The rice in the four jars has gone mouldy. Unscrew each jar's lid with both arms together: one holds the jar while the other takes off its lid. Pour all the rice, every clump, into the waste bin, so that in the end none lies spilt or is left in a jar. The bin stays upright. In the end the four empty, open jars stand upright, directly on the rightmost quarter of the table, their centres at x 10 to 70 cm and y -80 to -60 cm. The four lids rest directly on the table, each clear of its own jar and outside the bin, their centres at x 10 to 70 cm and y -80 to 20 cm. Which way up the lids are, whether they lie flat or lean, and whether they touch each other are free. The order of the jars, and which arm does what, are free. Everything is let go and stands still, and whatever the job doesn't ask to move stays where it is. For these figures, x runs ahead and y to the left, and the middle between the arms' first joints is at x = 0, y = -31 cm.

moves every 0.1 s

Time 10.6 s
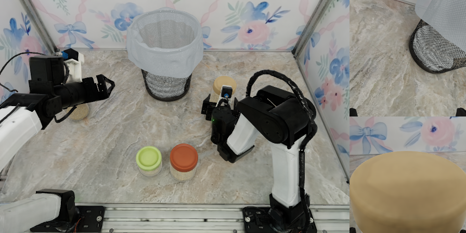C556 R544666389520516597598499480092 L441634369533559574592461489094

R503500520503499498500
R501497515503499499500
R499494510503499499500
R497494507502498499500
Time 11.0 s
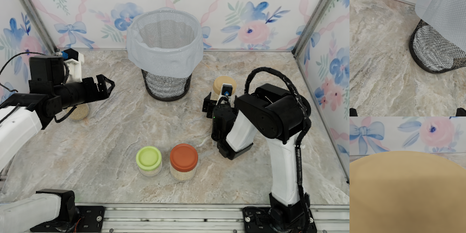C556 R546667392521515597598499479092 L441634369533559574592461489094

R497494506
R497495506
R497495506
R498495505502499500474
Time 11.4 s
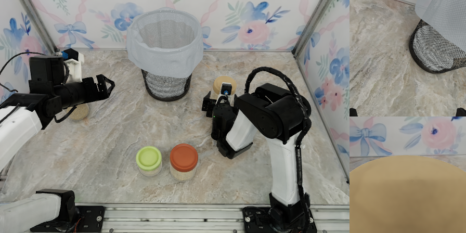C556 R545666393520514597598498480088 L441634369533559574592461489094

R499497503501499500474
R500499501500500500484
R500499501500500500484
R500499500501500500484
hold
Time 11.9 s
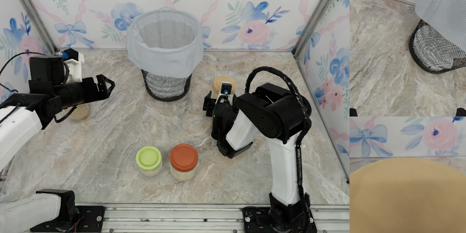C556 R545666393519513597598498481083 L441634369533559574592461489094

hold
R499496500498499498490
R499494500496499496490
R486477493496492493490 L502502495495500499500
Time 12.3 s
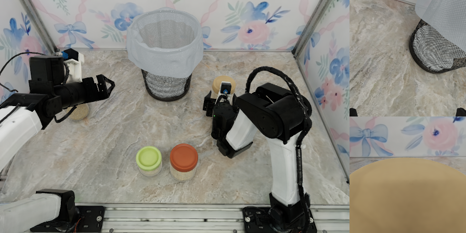C556 R544666393519514597598496482083 L441634369533559574592461489094

R474460486498485490490 L505502491490500498500
R458449471501475486490 L513492487483501497500
R444447458504468483490 L521477485479502497500
R438458451503465479490 L529460481478503497500
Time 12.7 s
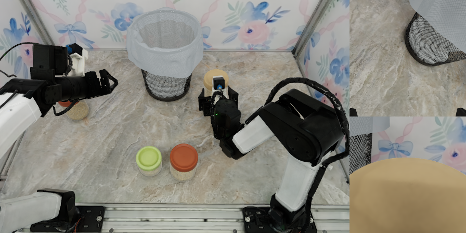C556 R533650385498511599599484504083 L446629368536566565591459492094

R438466450503466476490 L531454475476503497500
R439462456506469475490 L531454466475504499500
R440456460509472475490 L529456459474505501500
R438452462515475476490 L532466453473508504500
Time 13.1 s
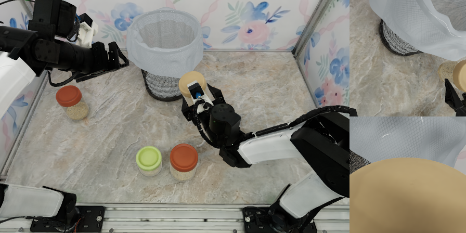C556 R515640372471509595589464530083 L457611365542572554589455490094

R433447463521477479490 L534474449473510507500
R435458462522480483490 L535486452474512509500
R440468462522483486490 L532494456477513510500
R457483471516489491490 L523499467483509508500
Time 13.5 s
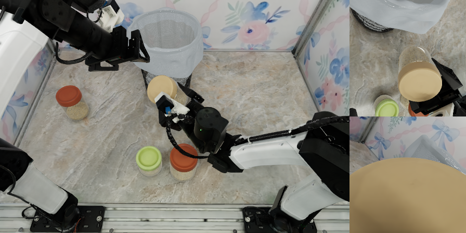C556 R491630358448500585568440542083 L475599356546582533589457482094

R469491480510492496490 L516501477489506506500
R485488489506496501490 L505502484493503504500
R493481495505498504490 L499502489495500503500
R497478498505500506490 L495503491496499502500
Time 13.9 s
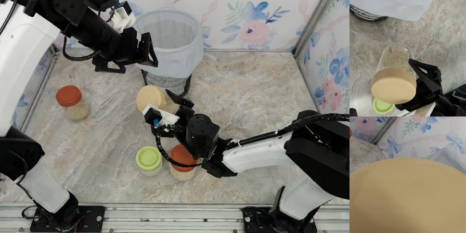C556 R486632355443501582561433543083 L478599353546585527589459480094

R498479499504500506490 L496502492496499502500
R498480499504500507490 L497502493497499501500
R498481499503500507490 L497502493497499501500
R498483498503500506490 L498501495
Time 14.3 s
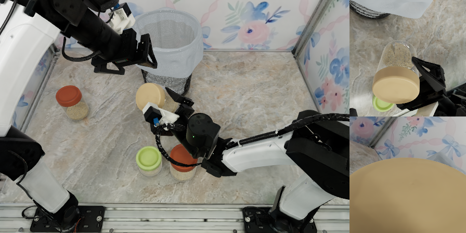C556 R486630355443498582563434542083 L478599352545586525589459481094

R499488498502500504490 L498500495
R500493498 L499500497
R502496500 L500499498
R502498500 L500498499
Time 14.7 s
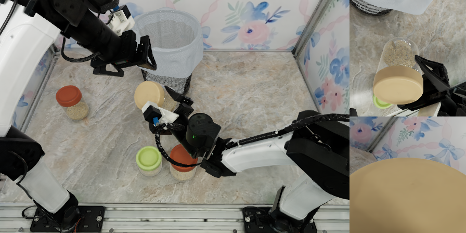C556 R485628354443495582564435541083 L477600351544586524590459482094

R501498500
R501498500
R501498500
R501498499
hold
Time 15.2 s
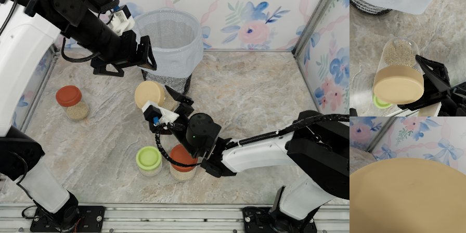C556 R485627354443495582565435540083 L477600351544586524590459482094

hold
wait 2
R500502500
R500502500 L504503508502500500500
L509508516504499501500
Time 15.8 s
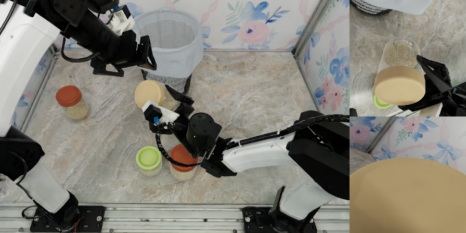C556 R485627354443494582565436540083 L477600351544586525590459482094

L514523521502500503500
R500502500 L518538524499500506500
L517545519496500506500
L517547515495499505500
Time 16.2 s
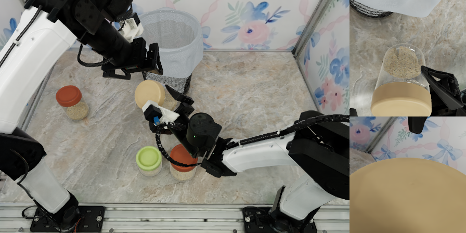C556 R485627354443494582565436540083 L481608354540589523591463482094

L513535505497499503500
L509522497
L505512491
L501507487503499498500
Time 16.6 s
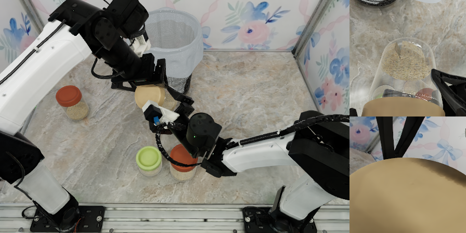C556 R485627354443494582565436540083 L483617351537591520592466483094

L499505486502499498500
L500508488501500499500
L502507495
L503508499
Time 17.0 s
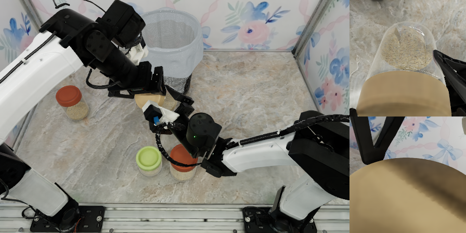C556 R485627354443495582565435540083 L482618347538590521592465482094

L502506501499500500477
L502507500497501500477
L503505499497502500484
L503505499497501500484
L505504499493493494484
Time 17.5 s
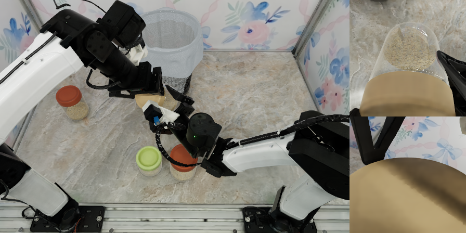C556 R486627355444495583565435540083 L481618347537590521593466483087

L507503500489485489490
L508502500483475481490
L510501500479467475490
L510499500476461471490
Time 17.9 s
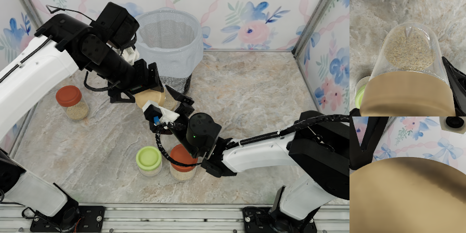C556 R485627354444495582565436541083 L481619346544587520588453510087

L510498501476459470490
L510497502476458469490
L510496503476458468490
L510496503477460470490
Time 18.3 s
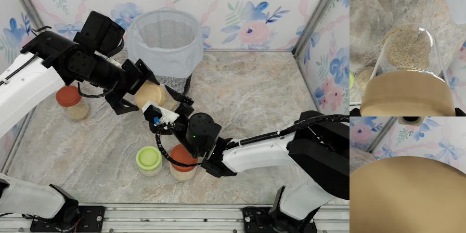C556 R485627354443495582565436541083 L482619345556579526560440553087

L509496503478462471490
L508497503481469475490
L507498503484474479490
L507500502487482484490
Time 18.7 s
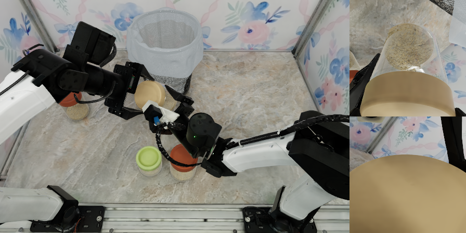C556 R485627354443495582565436541083 L483619344561571534526441576087

L506501501490488488490
L502499498493494493490
L499497493494499496490
L494493488496502498490
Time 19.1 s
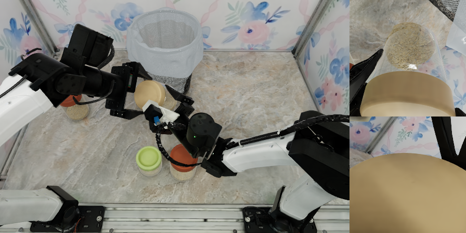C556 R485627354443494582565436540083 L483618343563569536516444581087

L490489484497505498490
L478489486497506498490
L469493491498505498490
L469498498499502499490
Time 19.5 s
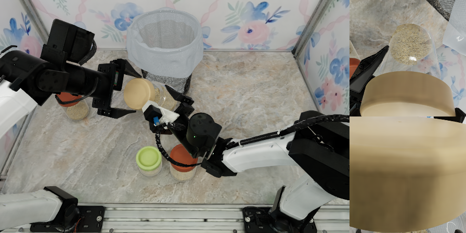C556 R485627354443495582564435540083 L475614342564568536515444581087

L477500500499500499490
L490501498
L497502498
L500502498499503499490
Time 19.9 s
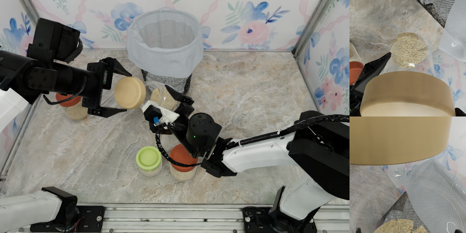C556 R485627354443495582564435540083 L471613342564568537513443581087

L501502499499503499490
L500502499
L500503500
L500503500
